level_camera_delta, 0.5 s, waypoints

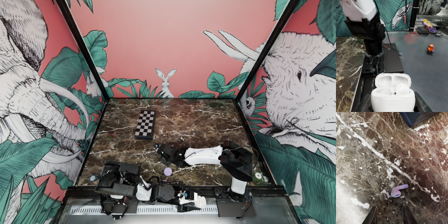R -13 839 334, -34 83 44, 58 -18 79, 31. L 147 772 80, 97 21 -12, -11 -3 -99, 49. Camera 880, 1 77 63, 100 -1 0

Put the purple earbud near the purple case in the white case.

R489490510511559515501 L500500500500500500458
